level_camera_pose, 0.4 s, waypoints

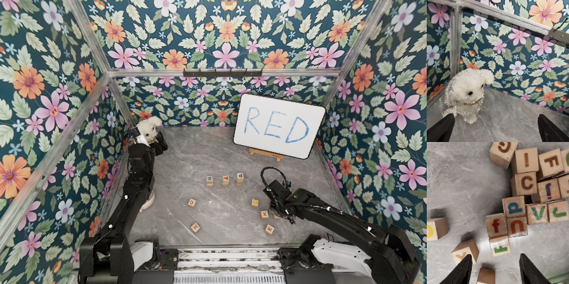R 285 829 300, 11 95 28, 95 -2 -31, 51. L -271 607 526, -15 13 98, 94 -28 18, 93. Camera 907, 0 77 64, 100 0 0
R571707325511595528595498469051 L432652382485513598594472518093

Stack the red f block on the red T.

R573709323511595530594500466050
